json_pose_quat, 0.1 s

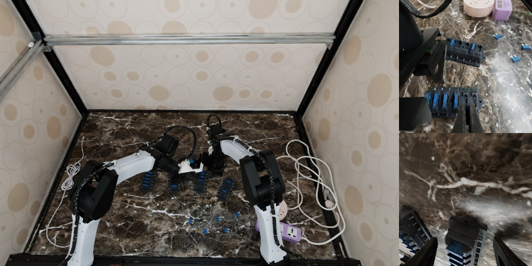R 390 -101 30, -3 40 -92, -20 -90 -38, 69. L 337 -60 70, -16 -76 -63, -98 21 -1, 4. Camera -100 -74 929, 62 -1 -79, -2 -100 -1
{"right": {"position": [0.390, -0.101, 0.030], "rotation": [0.200, -0.974, 0.094, 0.037], "gripper": 0.069}, "left": {"position": [0.337, -0.060, 0.070], "rotation": [0.334, 0.565, -0.702, 0.275], "gripper": 0.004}}

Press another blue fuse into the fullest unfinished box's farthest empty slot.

{"right": {"position": [0.390, -0.101, 0.032], "rotation": [0.202, -0.974, 0.094, 0.035], "gripper": 0.070}, "left": {"position": [0.338, -0.060, 0.070], "rotation": [0.334, 0.565, -0.702, 0.276], "gripper": 0.000}}
